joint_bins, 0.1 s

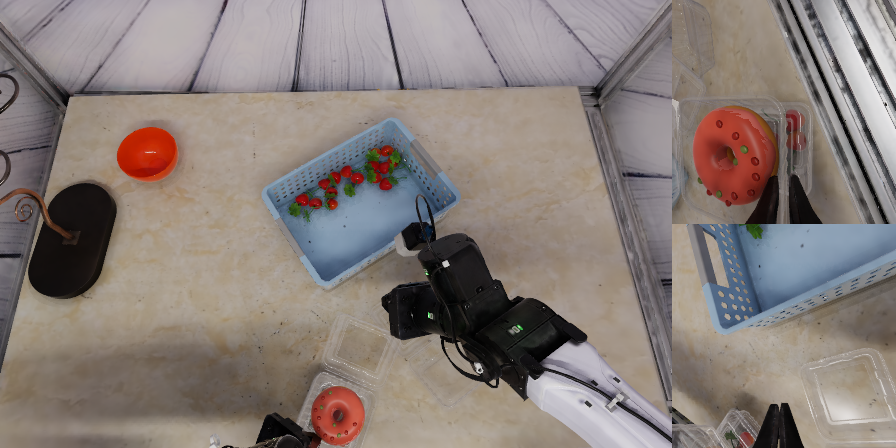R joints 33 85 55 -30 -15 28, 285 -80 120, 30 47 -83, 20 -88 -43, 0. L joints -70 65 33 -25 1 46, 92 39 84, 17 -52 -84, -85 36 -39, 6. Camera 156 7 761, 37 -1 -93, -2 -100 0

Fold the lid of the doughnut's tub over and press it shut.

128 128 128 128 128 128 0 128 129 127 130 128 128 13
